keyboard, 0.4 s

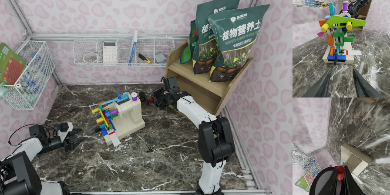R 22 714 579, -57 66 48, 35 73 -59, 16. L -329 748 391, 80 30 52, 54 1 -84, 49. Camera 879, -1 77 64, 100 1 0

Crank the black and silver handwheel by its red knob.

R> a8 r6 w15 i1 x7
